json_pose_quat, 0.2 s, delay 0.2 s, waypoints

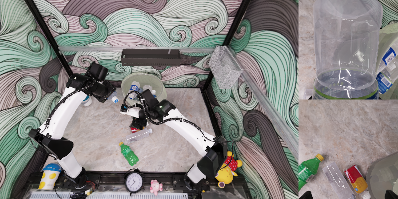R 258 18 262, 22 63 -74, 97 -13 19, 83. L 382 151 321, 53 -14 -83, 56 -68 47, 61. Camera -127 -71 879, 64 0 -76, 1 -100 0
{"right": {"position": [0.258, 0.018, 0.262], "rotation": [0.163, -0.679, -0.641, -0.319], "gripper": 0.083}, "left": {"position": [0.382, 0.151, 0.321], "rotation": [0.171, 0.887, 0.360, 0.232], "gripper": 0.061}}

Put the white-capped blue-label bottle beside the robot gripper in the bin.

{"right": {"position": [0.242, 0.009, 0.197], "rotation": [0.131, -0.576, -0.756, -0.281], "gripper": 0.082}, "left": {"position": [0.384, 0.112, 0.361], "rotation": [0.242, 0.895, 0.275, 0.253], "gripper": 0.054}}
